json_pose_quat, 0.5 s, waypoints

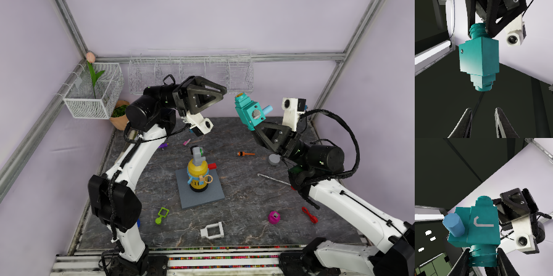R 218 -55 522, 11 82 57, 78 29 -56, 33. L 266 32 580, -29 -91 30, 91 -36 -20, 25. Camera -110 67 878, 63 -2 -77, -2 -100 0
{"right": {"position": [0.218, -0.055, 0.522], "rotation": [0.786, -0.438, -0.159, -0.407], "gripper": 0.033}, "left": {"position": [0.266, 0.032, 0.580], "rotation": [0.403, 0.439, 0.398, -0.697], "gripper": 0.025}}

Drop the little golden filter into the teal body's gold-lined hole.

{"right": {"position": [0.218, -0.054, 0.521], "rotation": [0.786, -0.438, -0.160, -0.406], "gripper": 0.000}, "left": {"position": [0.269, 0.030, 0.589], "rotation": [0.265, 0.266, 0.502, -0.779]}}
